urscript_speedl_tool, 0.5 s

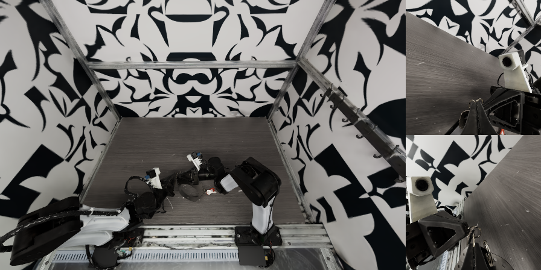R -100 691 293, -99 10 -3, 6 75 66, 2. L -134 674 286, 44 15 89, 77 -57 -28, 2. Camera 802, 1 78 63, 100 -1 0

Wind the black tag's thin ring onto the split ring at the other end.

speedl(in_tool([0.000, 0.000, -0.001, 0.01, 0.00, 0.00]), a=5) # right
rq_move(255) # right
speedl(in_tool([-0.004, -0.007, -0.004, 0.01, 0.00, 0.01]), a=5) # left
rq_move(208) # left
